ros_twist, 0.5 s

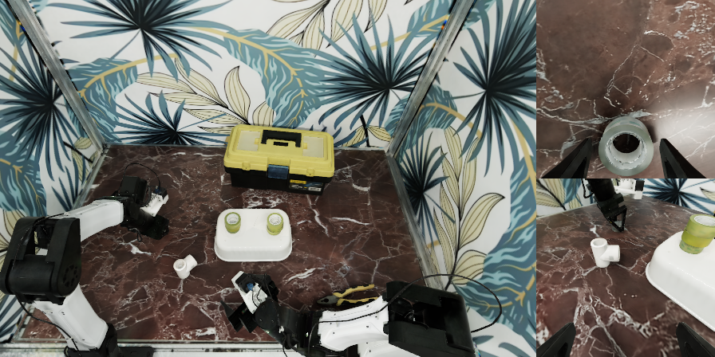R 147 -3 94, 63 67 -39, 73 -68 1, 89. L 367 271 22, 31 -11 -95, -34 -94 0, 65. Camera -115 -58 883, 62 -2 -78, 0 -100 3

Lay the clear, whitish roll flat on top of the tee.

right_twist: {linear: {x: 0.000, y: 0.000, z: -0.001}, angular: {x: 0.00, y: 0.00, z: 0.00}}
right_gripper: {position: 0.090}
left_twist: {linear: {x: 0.000, y: 0.000, z: -0.001}, angular: {x: 0.00, y: 0.00, z: 0.00}}
left_gripper: {position: 0.056}
